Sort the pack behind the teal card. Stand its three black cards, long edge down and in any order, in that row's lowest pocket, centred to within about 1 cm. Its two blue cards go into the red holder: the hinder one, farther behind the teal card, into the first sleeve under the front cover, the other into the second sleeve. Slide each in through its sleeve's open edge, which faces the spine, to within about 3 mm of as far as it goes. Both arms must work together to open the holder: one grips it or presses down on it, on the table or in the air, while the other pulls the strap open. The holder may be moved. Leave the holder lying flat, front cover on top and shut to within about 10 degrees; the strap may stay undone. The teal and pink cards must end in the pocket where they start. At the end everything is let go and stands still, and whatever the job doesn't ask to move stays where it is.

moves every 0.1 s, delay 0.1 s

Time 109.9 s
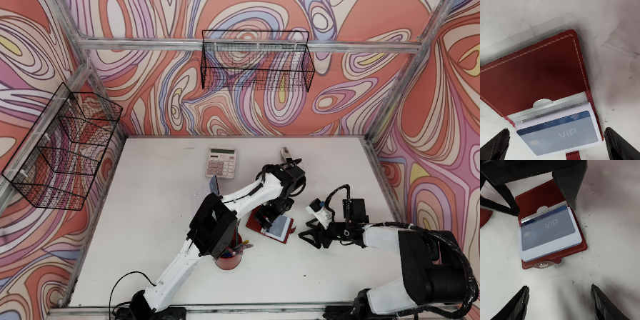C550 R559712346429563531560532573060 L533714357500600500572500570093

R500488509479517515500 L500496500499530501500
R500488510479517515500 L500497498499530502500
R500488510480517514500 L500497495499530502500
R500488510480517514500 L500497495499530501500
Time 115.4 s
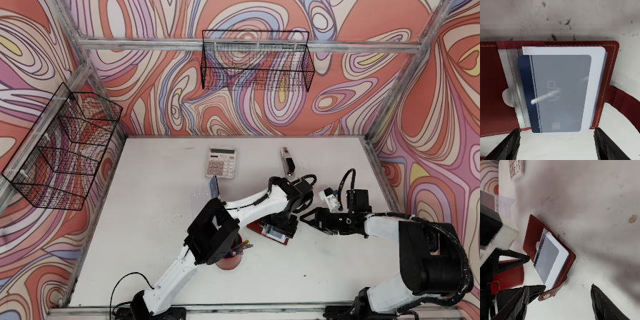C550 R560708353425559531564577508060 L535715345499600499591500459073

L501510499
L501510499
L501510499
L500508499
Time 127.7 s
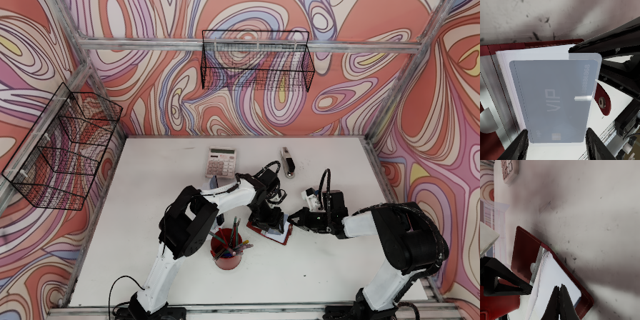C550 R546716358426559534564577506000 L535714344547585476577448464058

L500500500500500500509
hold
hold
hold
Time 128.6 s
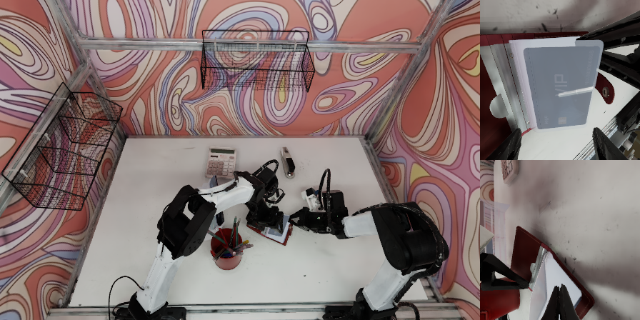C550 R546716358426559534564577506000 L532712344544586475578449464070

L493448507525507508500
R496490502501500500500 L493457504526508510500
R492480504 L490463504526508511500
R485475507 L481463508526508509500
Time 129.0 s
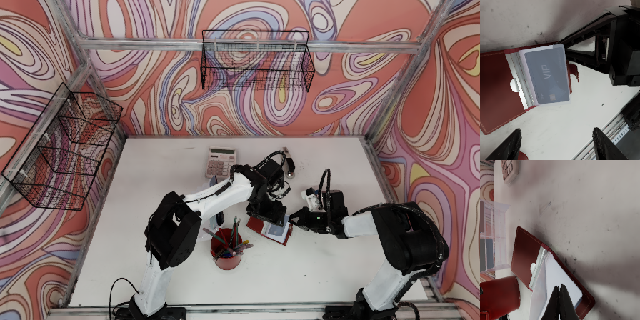C550 R546716358426559534564577506000 L531698346539592491577462449070

R481475509 L475461511527508507500
R481487507 L464466512523508503500
R483497505497502499500 L458473513519509500500
R485501505496503499500 L457479515516509497500
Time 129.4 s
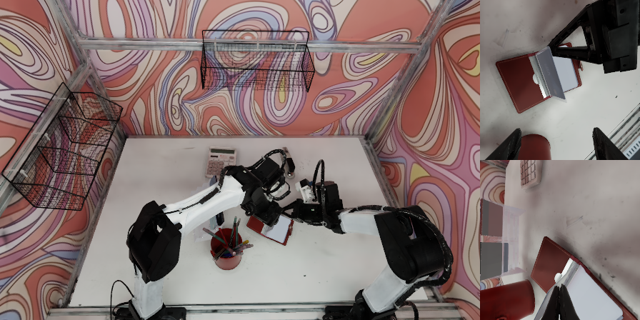C550 R539707362425556535563577511000 L524687345534594510572481434070

R485506507497503499500 L456482519514509494500
R485510509497502499500 L459482518513510492500
R485513510497502499500 L462481515512511491500
R490510508 L478483511509510492500
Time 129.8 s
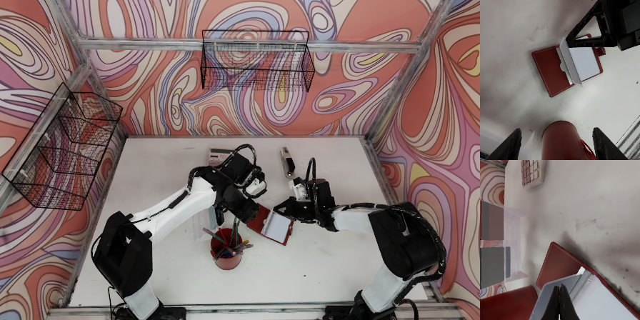C550 R534707363425557534563577509000 L507684350537591517568486428070

R491510508499502498500 L479483510509511492500
R491512508499502497500 L476484509509511491500
R489516508499502496500 L466485509509511490500
R492514506499501497500 L474484508508509492500
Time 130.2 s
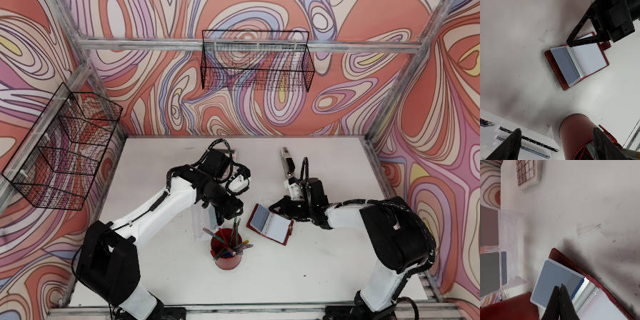C550 R531709365426559533564576507000 L499682352543588519562486422070

R495506505498502496500 L477483507509511491500
R496499505498502495500 L475485505509513490500
R496495505497501494500 L468486505508513489500
R503488496501497493500 L473491502511516487500
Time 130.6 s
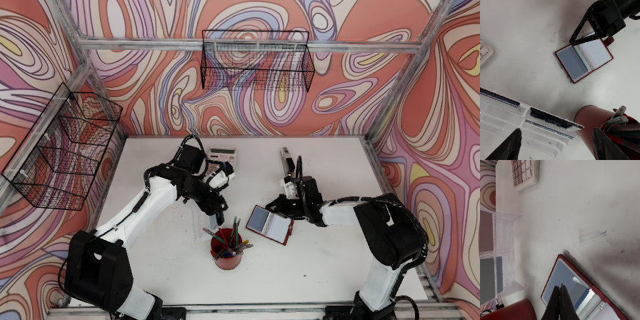C550 R527710368428561533567574507000 L486679356552583522555487417070

R513480489505493491500 L486497495513520485500
R520480482511488490500 L500505489514523483500
R524483481515485489500 L507505492516523482500
R527494478516483488500 L512504495519523481500
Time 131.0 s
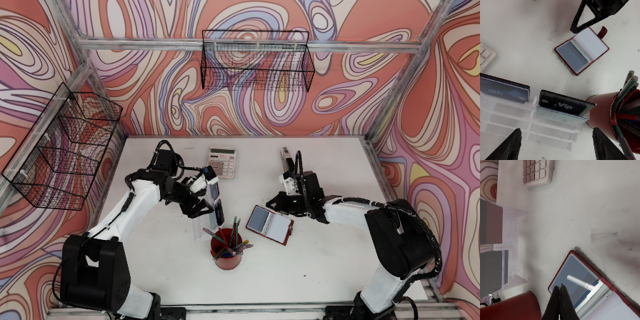C550 R528703366430563533570569517000 L479683354564575518541487410070

R529504473515482487500 L513505497520522480500
R527505471515480487500 L510501500515516484500
R525502472516479488500 L508497503510510489500
R523500473516479489500 L506492504507506493500
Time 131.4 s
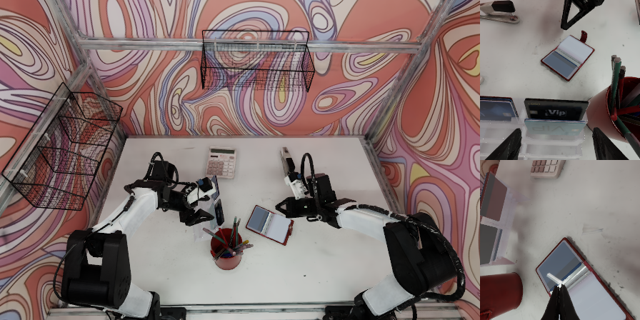C550 R535701362432565534573558536000 L480686352576563515524494403070

R523502473516479490500 L504492503505503495500
R523505471516478490500 L503494502502502496500
R523507471516478489500 L502495502501501496500
R522508471516478489500 L501496501500501497500
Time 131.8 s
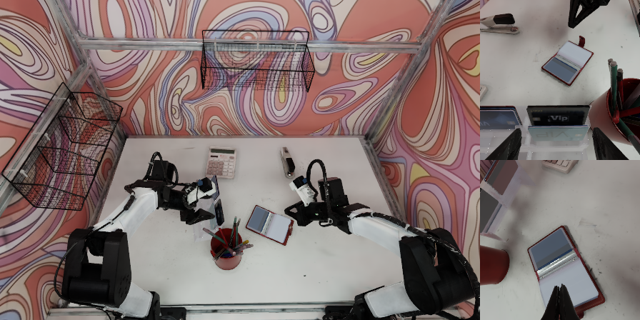C550 R543699356433566534569539560000 L482685353579559515520499402070

R521508471516478490500 L501498501
R520509472515479491500
R517509473513480492500
R513509475510482493500
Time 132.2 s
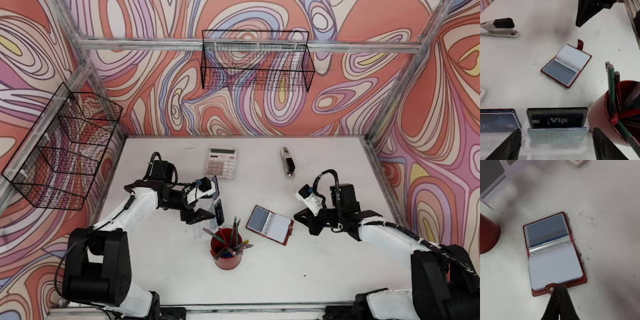C550 R550699351434566535561520577000 L482685353581557514519498402070

R508508479506487496500
R506508481504489497500
R506508482503490498500 L500499502
R506507482502491498500 L500499502
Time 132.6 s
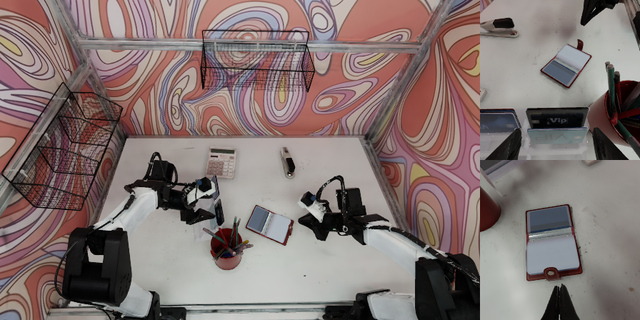C550 R554700348434567534552508585000 L482685353581557514519498402070

R507507481502491498500
R506507481502491498500
R506507481502491498500
R503507483500493500500
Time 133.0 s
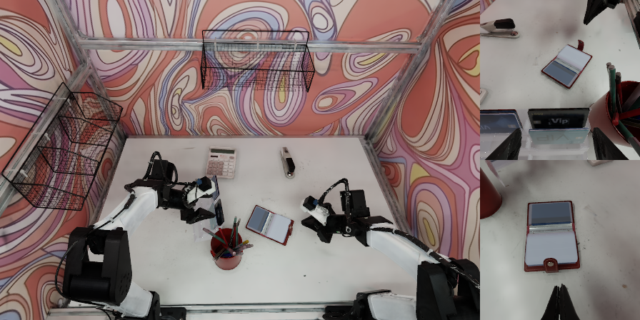C550 R556700346435567534547500588000 L482684353581557514519498402070

R501507484498495501500
R499506486497497502500
R499506487496498502500
R499505488496498502500
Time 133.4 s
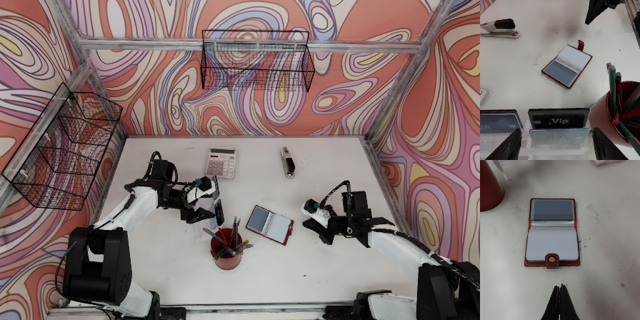C550 R557700345434567534544497590000 L482684353581557515519499402070

R499505488496498502500
R499505490496498502500
R499503493497499501500
R500501496
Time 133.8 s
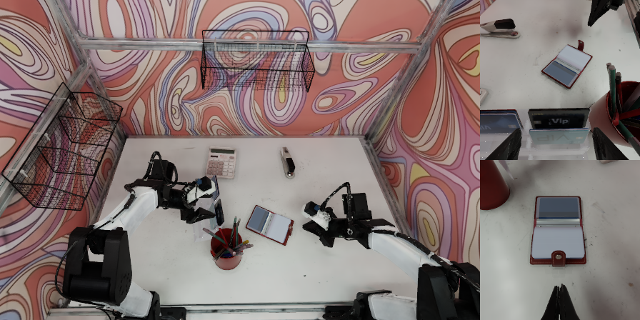C550 R557701343433567531542500591000 L482684353581557515519499402070

hold
hold
hold
hold
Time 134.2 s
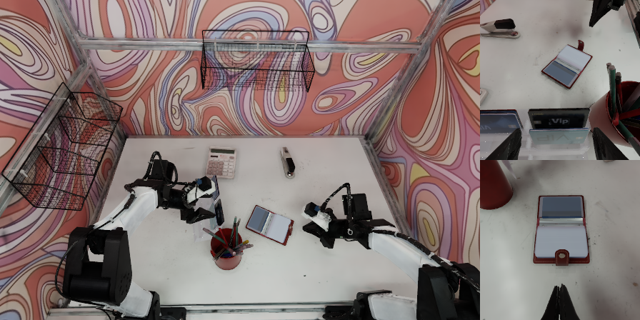C550 R556702342433568530542501591000 L482684353581557515519499402070

hold
L504505500500500504519
L508509501500499507519
L510511502499499509511
L508509502500499508500
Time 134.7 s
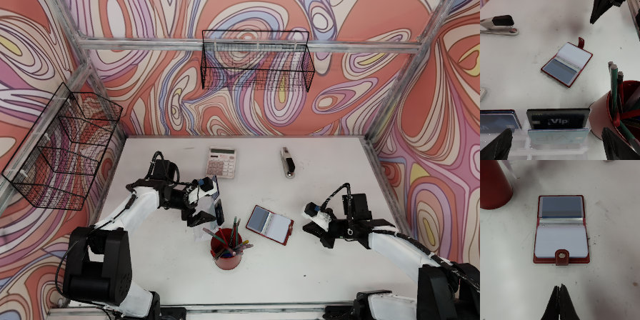C550 R557702342433568530542501591000 L483686353579560514519498402089

L505509504500498507500
L503508505501498507500
L505508506501498507500
L506508505501498507500
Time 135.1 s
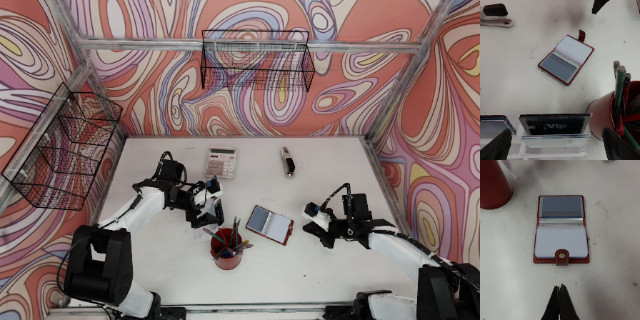C550 R557702342433568530542501591000 L485688353574566513519498402089

L506507506501498507500
L505506506501498506500
L503504506502499504500
L501503505502499503500
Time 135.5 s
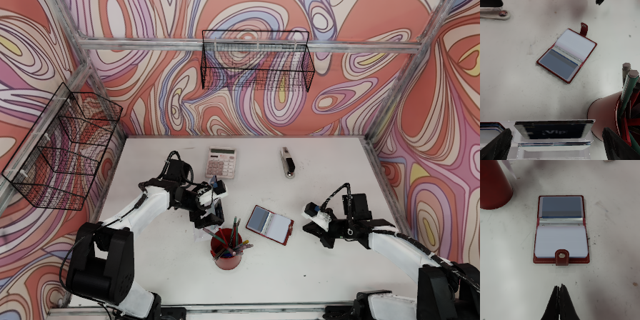C550 R557702342433568530542501591000 L487690353570570513519499402089

L501501504
L501500504
L502500503
L502500503
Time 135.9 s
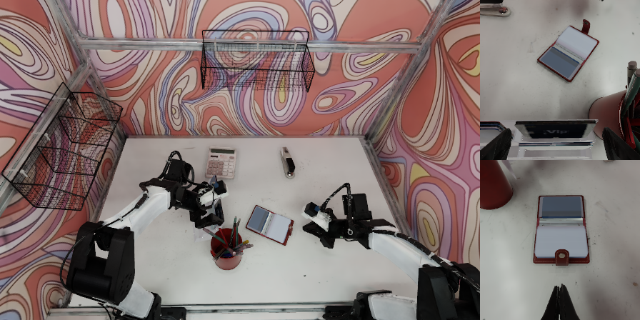C550 R557702342433568530542501591000 L487691353569571513520499402089

L502500503
L501500502
hold
hold
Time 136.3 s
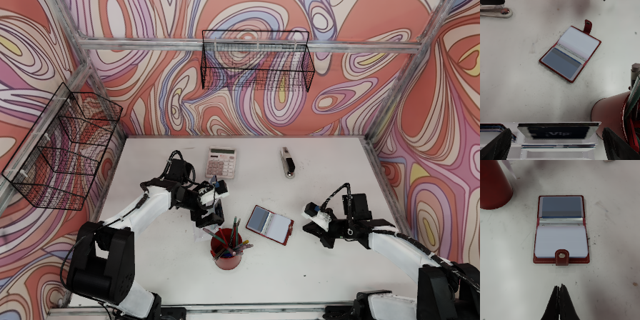C550 R557702342433568530542501591000 L487691354569571515520501402089

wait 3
L502502500
L504504501
L506506501
L507506502
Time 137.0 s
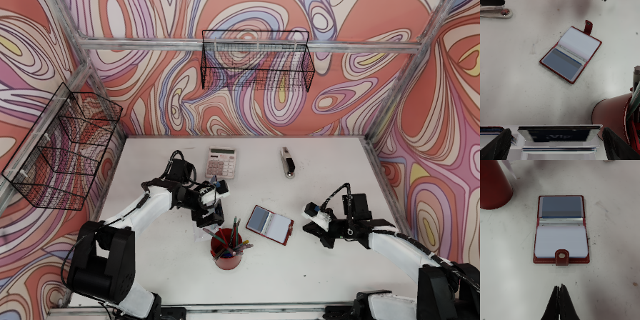C550 R557702342433568530542501591000 L488691354569571515520501402090

L504505501
L501504500
L499504500
L499504499
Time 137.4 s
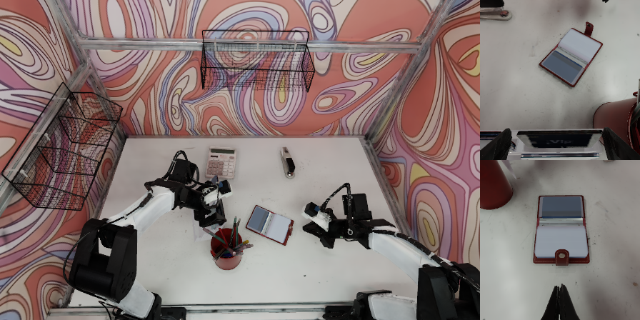C550 R557702342433568530542501591000 L490691355569571515520501402090

L499504499
L499504499
L499504498
L499504498
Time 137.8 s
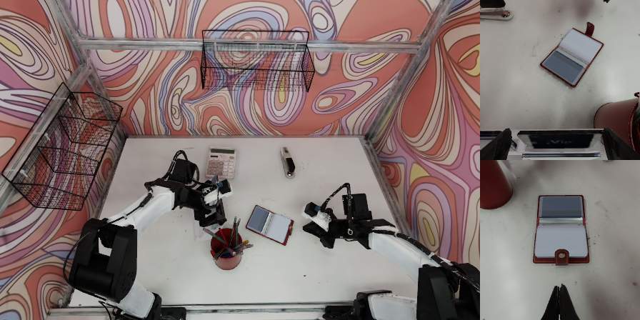C550 R557702342433568530542501591000 L490691355569571515520502402090

L499504498
L499503497
L499502498
L499501498
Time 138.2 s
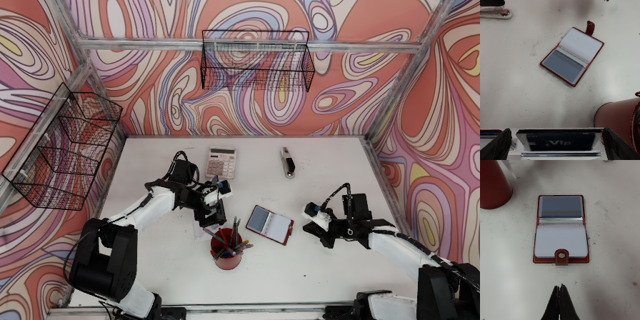C550 R557702342433568530542501591000 L490692355569571515520501402090

hold
hold
L500500499500500500490
L500500499500500500490
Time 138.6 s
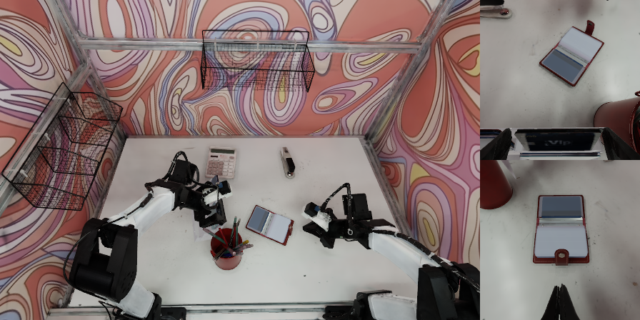C550 R557702342433568530542501591000 L490692355569571515520501402088

L500500499500500500494
L500500499500500500495
L500500499500500500495
L500500499500500500495
L500500499500500500505
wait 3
L502493500
L505487501
L505487501
L504487501
L503488503
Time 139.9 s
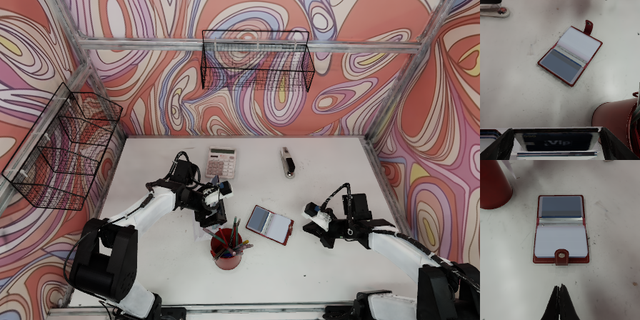C550 R557702342433568530542501591000 L490692354568572514520500402084

L502488504
L503488504
L503488504
L503489504
